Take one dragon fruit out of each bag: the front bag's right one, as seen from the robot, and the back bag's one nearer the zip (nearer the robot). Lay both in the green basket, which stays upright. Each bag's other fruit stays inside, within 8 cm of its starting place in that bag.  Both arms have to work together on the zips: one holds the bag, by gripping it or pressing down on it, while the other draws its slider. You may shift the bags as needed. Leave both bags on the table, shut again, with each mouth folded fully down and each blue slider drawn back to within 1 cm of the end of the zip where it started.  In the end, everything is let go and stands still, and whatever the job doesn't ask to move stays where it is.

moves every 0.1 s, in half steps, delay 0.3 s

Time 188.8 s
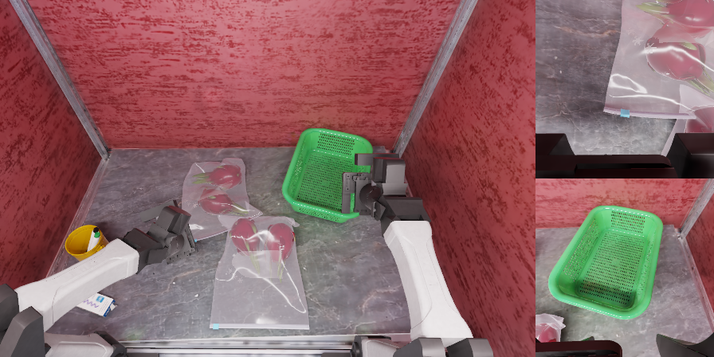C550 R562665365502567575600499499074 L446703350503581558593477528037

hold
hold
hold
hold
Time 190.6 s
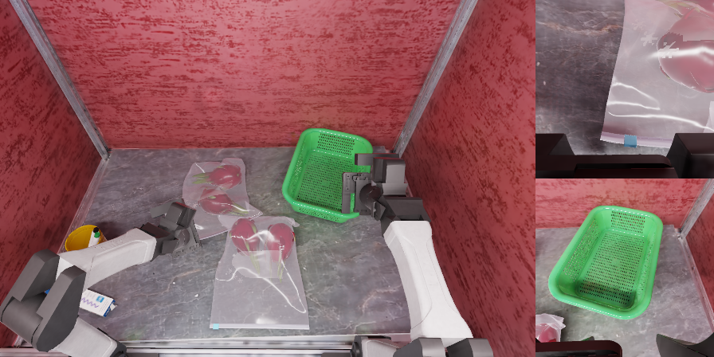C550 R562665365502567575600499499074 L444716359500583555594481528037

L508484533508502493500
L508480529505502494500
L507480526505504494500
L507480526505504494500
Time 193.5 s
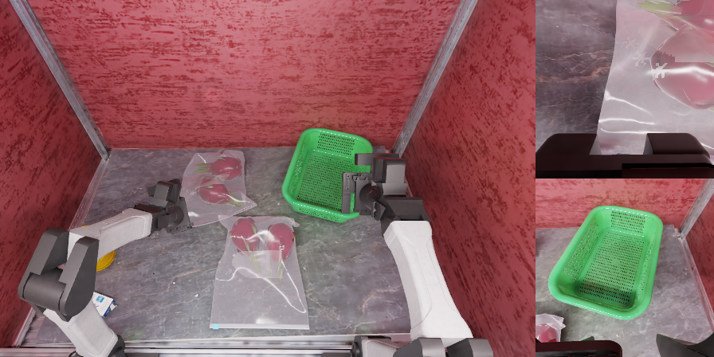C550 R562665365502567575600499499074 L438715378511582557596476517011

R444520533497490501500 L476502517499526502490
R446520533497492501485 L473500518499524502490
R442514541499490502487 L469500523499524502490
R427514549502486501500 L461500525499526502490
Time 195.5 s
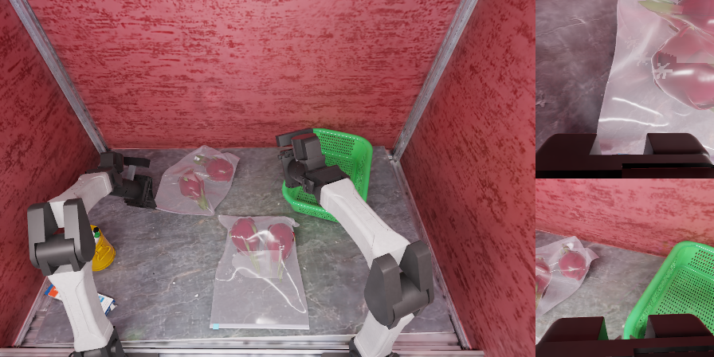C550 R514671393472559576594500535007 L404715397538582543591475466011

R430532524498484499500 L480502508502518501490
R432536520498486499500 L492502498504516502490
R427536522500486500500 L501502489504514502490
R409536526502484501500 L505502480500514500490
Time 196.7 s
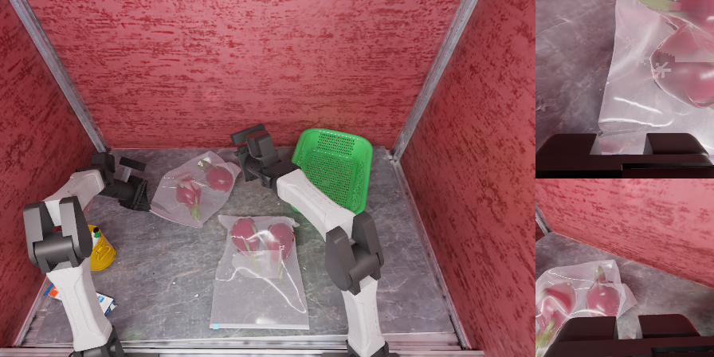C550 R481678405457552574586500550000 L402715393546581537583475450011

R429550508499488497500 L517498461497510501490
R426554506499486497500 L511498474499506502490
R420552512499486497500 L510498480
R412550517501484498500 L508498484
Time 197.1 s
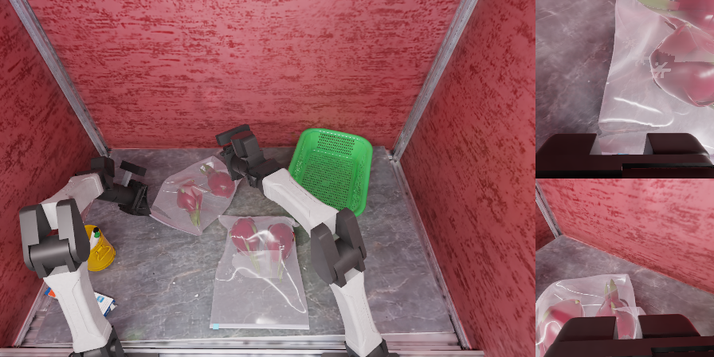C550 R472679408453550573584500554000 L403715389547581535582475448011

R430552506499486497500 L508498484
R458564495496490496500 L508498484
R479570492494492495500 L506498487
R488572496494494495500 L504498493
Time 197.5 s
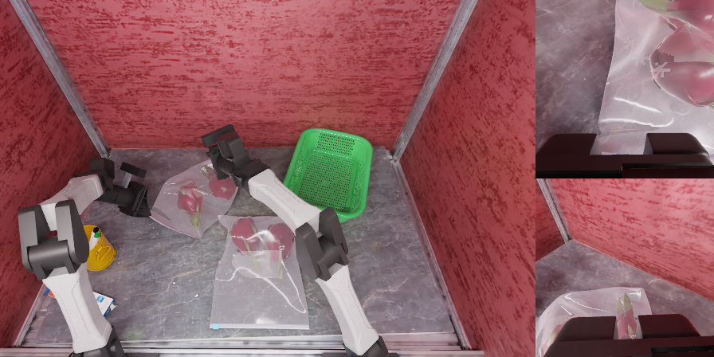C550 R461681411449546572581500558000 L404715388548581535581475447011

R493588492491494491500 L504498497
R497606487487496489500
R497614487487496489500
R502624483487496489500
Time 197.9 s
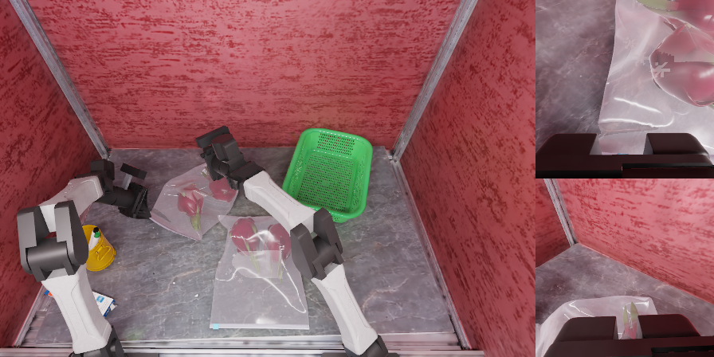C550 R457682412446543572580500560000 L404715386548581534581475446011

R504632478487496489500
R512646470486496488500
R515642465487496489500
R515618465486496488500
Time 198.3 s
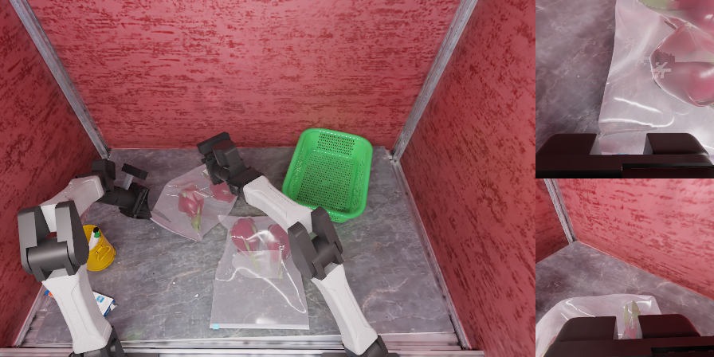C550 R457689412446543573580500560000 L405715386548581534580475446011

R518616464479496483500
R516616463477496480500 L524500483
R516616463477496480500 L548498466
R518616464477496480500 L568494453499500497490
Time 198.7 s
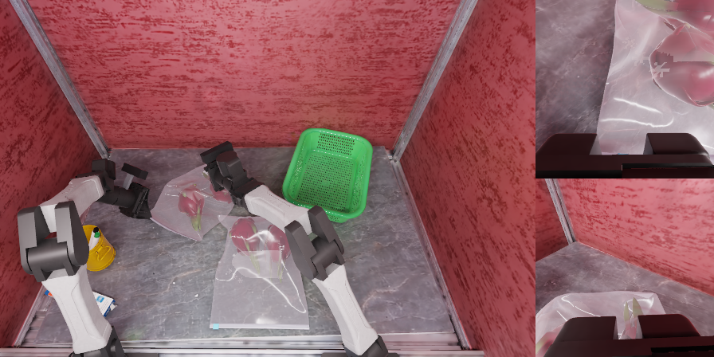C550 R457694413444537574580500560000 L405715386547581534580476446011

R518616464476496481500 L578492449501498494490
R518616464476496481500 L583490449505496489490
R518616464476496481500 L585488446507496486490
R516616463476496481500 L587486445507494481490
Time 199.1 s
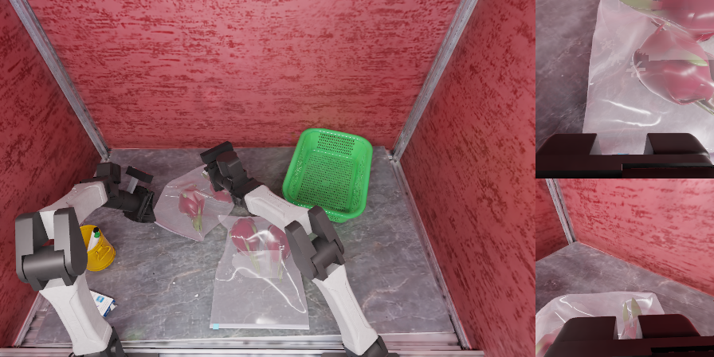C550 R457694412444537574580500560000 L412713381546581537581479445011

R516616463476496481500 L589486446508494479490
R514614467478496482500 L588484448508496479490
R513612469478496482500 L589482446508496479490
R513614469478496482500 L587480445508496479490
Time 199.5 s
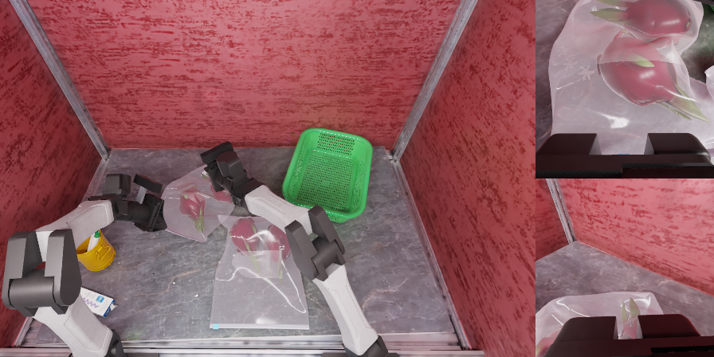C550 R457694412444537574580500560000 L422710374548576544581481445011

R513612469478496482500 L587480445508496479490
R515612470478498482500 L576482450503496484490
R517614470478498482500 L567486455497498487490
R518612473478500482500 L544492470495498491490
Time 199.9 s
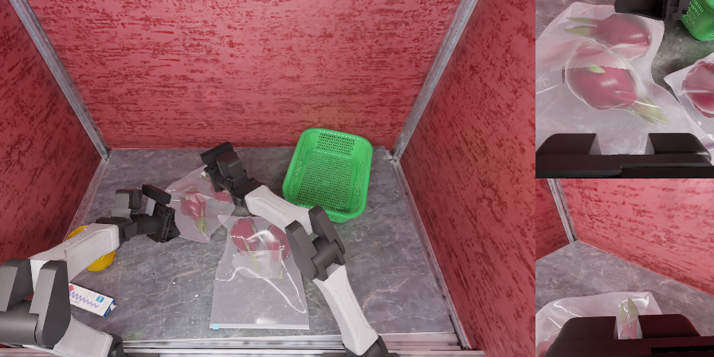C550 R457694412444538574579500561000 L436707365552566554581481445011

R520612474479500483500 L538494472495500493490
R519612476479500483500 L536496473495500493490
R520614477478500482500 L536496473495500493490
R520614477479500483500 L527498477495500493490
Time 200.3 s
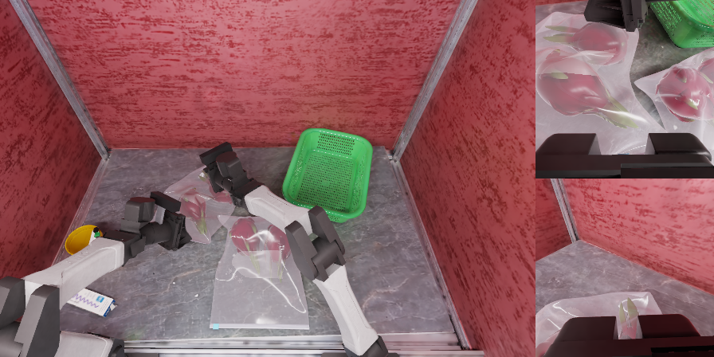C550 R456694411443538573579500561000 L444705361553564555581480446011

R520612477479500483500 L521500479494500495490
R520614477478502482500 L521500479494500495490
R521614479479502483500 L521500479494500495490
R521612479479502483500 L521502479494500495490
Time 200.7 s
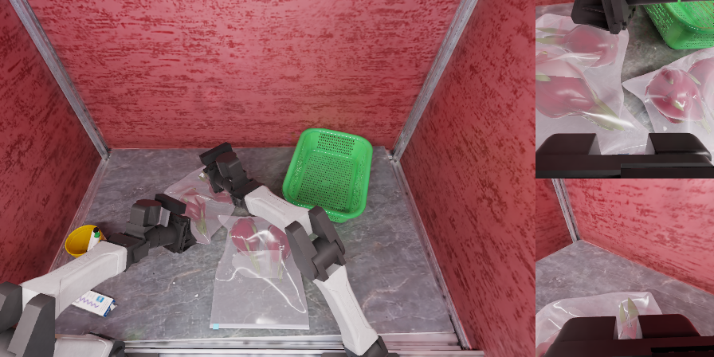C550 R456694411443538573579500562000 L448703358553564556581479445011

R520612478479502483500 L520502478494500495490
R520614478479502483500 L520502478494500495490
R521614479479502483500 L516504481493500496490
R521614479478502482500 L512506486493500496490
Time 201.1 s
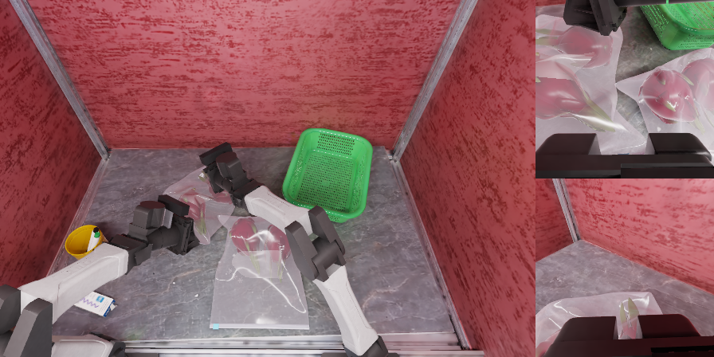C550 R456694411442538572578500562000 L451702356554563556581479445011

R521614479478502482500 L508508488493500496490
R521612479479502483500 L505508489493500496490
R521612479479502483500 L505508489493500496490
R521614479479502483500 L505508489493502496490
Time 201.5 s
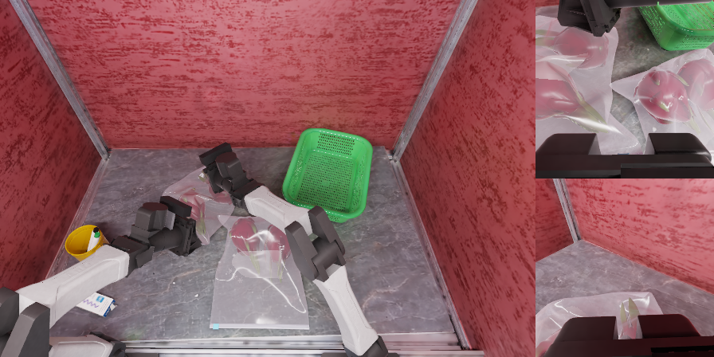C550 R456694410442538572578501562000 L452702355554563556581479445011

R521614479479502483500 L505508489495502497490
R521614479478502482500 L505508489495502497490
R521614479479502483500 L505508489495502497490
R521612479479502483500 L504506491
R521614479478502482500 L504508491
R521612479479502483500 L504508491
R521612479479502483500 L504506491
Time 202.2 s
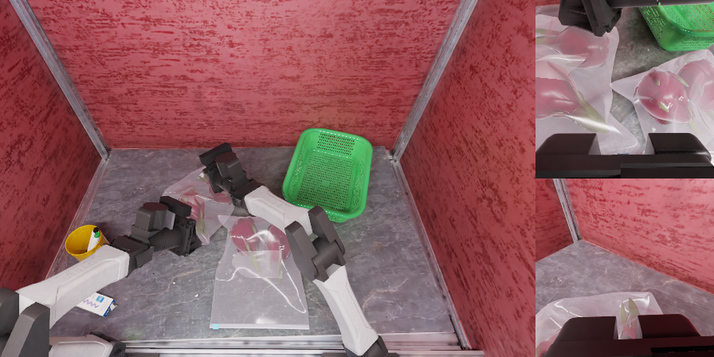C550 R456694410442538572578501562000 L452702355553563556582478446011

R521614479479502483500 L511506487496500498490
R521614479479502483500 L519504485
R521614479478502482500 L519504485496496500490
R521612479479502483500 L512506488
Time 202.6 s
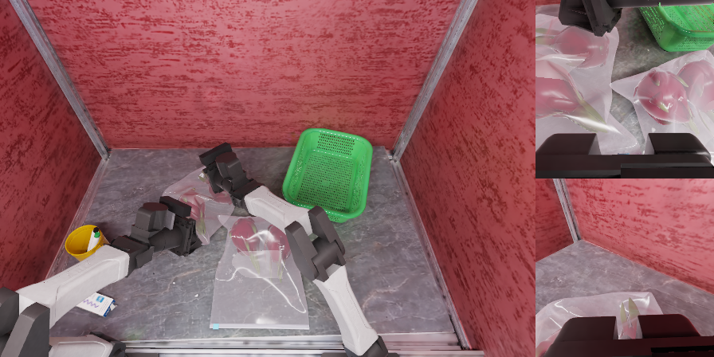C550 R456694410442538572578501562000 L452702355554563556582478447011

R523612480479502483500 L513506487
R523614480479502483500 L516504486498498499490
R523614480479502483500 L519504485
R523614480480502481500 L520504486498498499490
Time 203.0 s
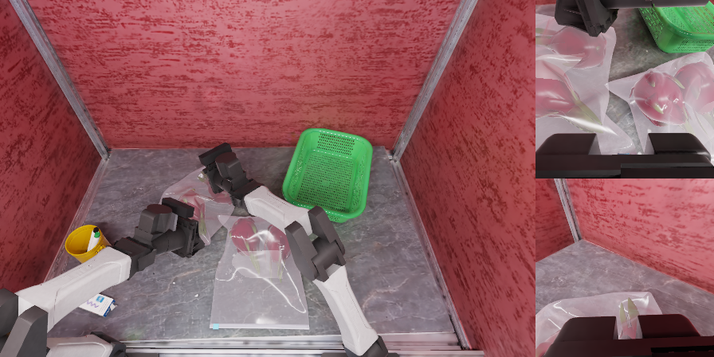C550 R455694410442538572578501562000 L455702354552563557583478449011

R523614480480502481500 L518504486
R522614482480502481500 L512504488
R524614483480502481500 L510504489497506501490
R524614483480504481500 L510502489498506499490
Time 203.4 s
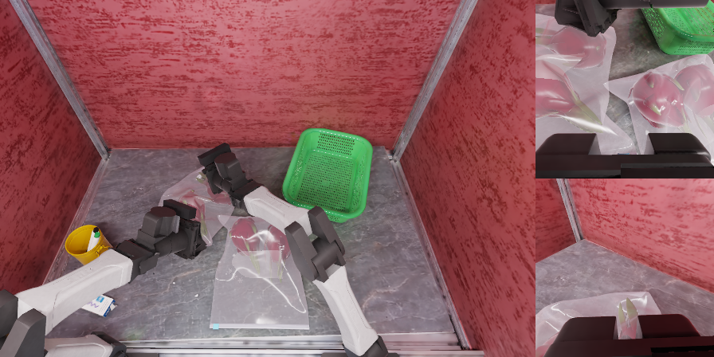C550 R455694410441538572578501563000 L456702353550563559585478452011

R524614483480504481500 L509502491498506499490
R524614483480504481500 L509502491498506499490
R524612483480504481500 L509502491498508499490
R526612484480504481500 L509502491498508499490
R520584487480504481500 L508502493498504499490
R513554491480504481500 L505502494498500499490
R505524498481504484500 L504500497500496500490
R502524505487504489500 L498500504500494500490
